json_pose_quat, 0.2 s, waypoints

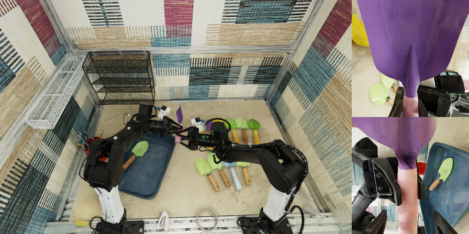R 343 43 176, 23 97 -10, 5 -12 -99, 64. L 389 42 183, 4 -96 -27, -14 -27 95, 19. Camera -116 64 876, 64 -1 -77, -3 -100 -1
{"right": {"position": [0.343, 0.043, 0.176], "rotation": [0.661, -0.741, 0.059, -0.104], "gripper": 0.064}, "left": {"position": [0.389, 0.042, 0.183], "rotation": [0.602, 0.795, -0.042, 0.059], "gripper": 0.019}}

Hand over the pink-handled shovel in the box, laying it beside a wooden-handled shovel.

{"right": {"position": [0.344, 0.043, 0.179], "rotation": [0.666, -0.736, 0.051, -0.113], "gripper": 0.065}, "left": {"position": [0.388, 0.043, 0.184], "rotation": [0.600, 0.797, -0.041, 0.061], "gripper": 0.000}}
